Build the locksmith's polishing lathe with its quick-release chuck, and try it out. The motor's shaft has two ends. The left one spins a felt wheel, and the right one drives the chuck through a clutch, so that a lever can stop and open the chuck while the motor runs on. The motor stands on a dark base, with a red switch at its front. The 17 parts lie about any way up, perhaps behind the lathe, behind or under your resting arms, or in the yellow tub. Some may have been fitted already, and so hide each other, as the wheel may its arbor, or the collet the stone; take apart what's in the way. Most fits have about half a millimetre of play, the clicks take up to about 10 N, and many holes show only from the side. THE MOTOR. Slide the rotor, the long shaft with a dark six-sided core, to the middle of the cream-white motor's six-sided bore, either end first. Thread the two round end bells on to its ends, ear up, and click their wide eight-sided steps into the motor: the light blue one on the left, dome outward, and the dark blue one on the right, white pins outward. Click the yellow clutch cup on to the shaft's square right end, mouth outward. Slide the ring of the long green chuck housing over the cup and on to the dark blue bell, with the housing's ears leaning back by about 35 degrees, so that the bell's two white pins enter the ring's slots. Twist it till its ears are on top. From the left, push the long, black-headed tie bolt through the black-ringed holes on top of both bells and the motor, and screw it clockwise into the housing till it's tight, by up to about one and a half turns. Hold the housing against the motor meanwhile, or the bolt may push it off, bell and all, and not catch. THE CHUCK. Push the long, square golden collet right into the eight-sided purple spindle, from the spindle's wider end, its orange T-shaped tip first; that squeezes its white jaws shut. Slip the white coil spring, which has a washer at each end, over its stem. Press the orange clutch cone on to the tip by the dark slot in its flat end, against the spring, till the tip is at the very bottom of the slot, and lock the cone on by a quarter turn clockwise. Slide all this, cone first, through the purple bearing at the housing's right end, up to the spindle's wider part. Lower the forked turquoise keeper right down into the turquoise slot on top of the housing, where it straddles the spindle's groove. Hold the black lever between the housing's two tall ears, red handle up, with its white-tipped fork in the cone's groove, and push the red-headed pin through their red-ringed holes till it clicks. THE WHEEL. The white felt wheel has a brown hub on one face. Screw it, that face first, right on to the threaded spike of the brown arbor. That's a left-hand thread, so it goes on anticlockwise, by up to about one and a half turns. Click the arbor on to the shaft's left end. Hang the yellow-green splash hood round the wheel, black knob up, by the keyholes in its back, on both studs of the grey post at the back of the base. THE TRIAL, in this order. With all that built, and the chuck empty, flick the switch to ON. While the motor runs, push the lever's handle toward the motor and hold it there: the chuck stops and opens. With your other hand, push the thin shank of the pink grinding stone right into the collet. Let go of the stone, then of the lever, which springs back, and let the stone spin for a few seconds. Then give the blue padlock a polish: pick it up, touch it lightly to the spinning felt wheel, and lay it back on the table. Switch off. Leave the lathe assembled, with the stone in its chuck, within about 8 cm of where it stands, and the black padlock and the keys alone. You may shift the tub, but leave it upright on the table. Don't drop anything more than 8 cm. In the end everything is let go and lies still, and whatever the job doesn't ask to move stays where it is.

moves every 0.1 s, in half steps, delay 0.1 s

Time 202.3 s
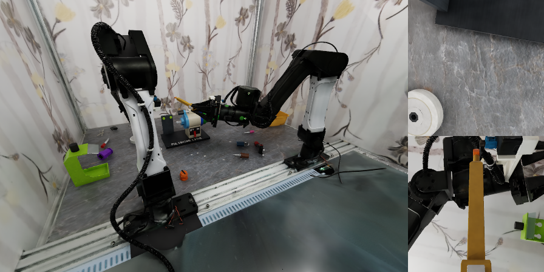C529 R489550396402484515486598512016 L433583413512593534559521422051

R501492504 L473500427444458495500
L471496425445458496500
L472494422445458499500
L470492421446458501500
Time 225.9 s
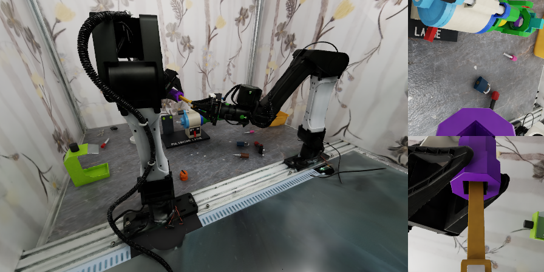C529 R489548394402482512484598514016 L480548409550572548559431542035

R502504514494506499490 L504504505
R502504514494506499490 L502502506
R502504514494506499490 L502502506
R502504514494506499490 L501502507
R502504514494506499490 L501502507
R500504513494506499490 L501502507
R502504514494506499490 L501500502501500502490
R500504513494506499490 L502496496502500499490
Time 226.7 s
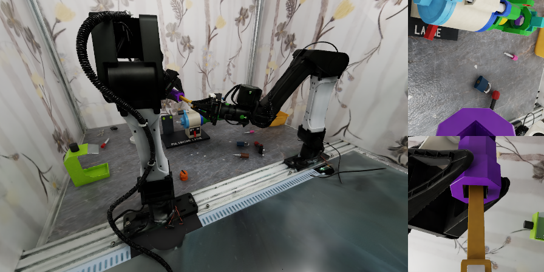C529 R489548394402482512484598514016 L480548408550572548559431542035

R500504513494506499490 L508498491502498499490
R500504513494506499490 L514502486501496502490
R502504514494506499490 L520504481501494502490
R500504516496506498490 L522504482501494502490
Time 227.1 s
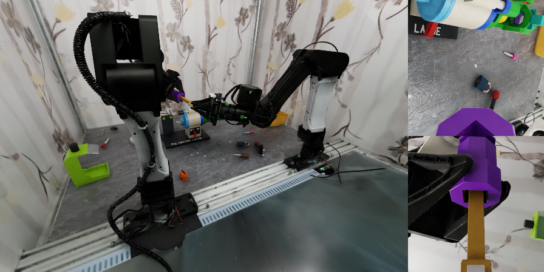C529 R489548393402482512484598514016 L482548406549572549559431542035

R501504517496508498490 L517504486
R501504520496508498490 L515502490
R501506520496508498490 L515502490
R501504520496508498490 L512502493
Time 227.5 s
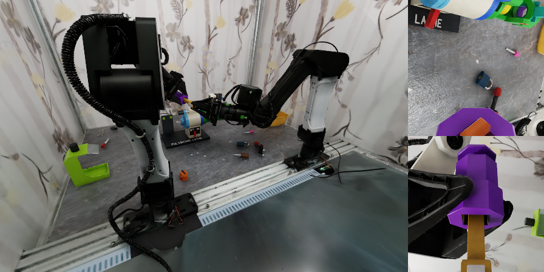C529 R489548393402482511484598514016 L484549403548572550559431542035

R501504520496508498490 L514502491500498500490
R501506520496508498490 L512502493
R501504520496508498490 L509502495
R501504520496508498490 L507500496
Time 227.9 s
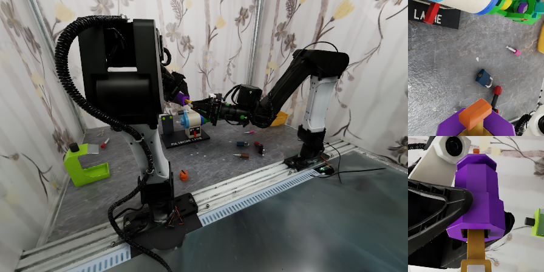C529 R489548393402482511484598514016 L486549402548572550559431542035

R501504520496508498490
R501504520496508498490
R501504520496508498490
R501504520496508498490
R501504520496508498490
R501504520496508498490
R501498520497508500490 L514502486496502495490
R501492517500508503490 L525506471491506492490
R503492519500508503490 L525506471491506492490
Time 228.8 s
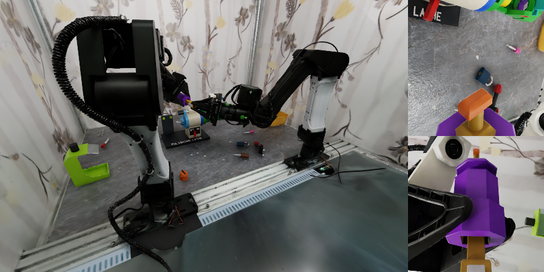C529 R489548393402482511484598514016 L487549401548572550559431542035

R501492520500508503490 L527506473492506494490
R501494520498508501490 L530508470491506495490
R501492526498512501490 L535512463488506492490
R502492530500514503490 L538512461487508490490
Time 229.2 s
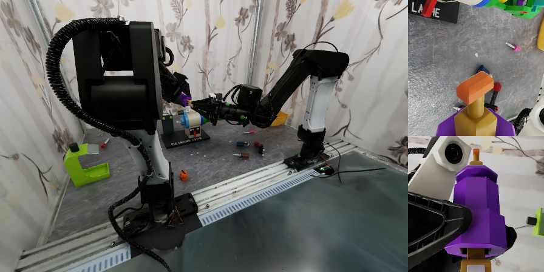C529 R490548392402481511483598514016 L488549399548572551559431542035

R501492533498514501490 L538514461485508489490
R501490536497516503490 L538514461484510490490
R501490538498516504490 L538514461483510488490
R501488541498518504490 L541516455481512487490
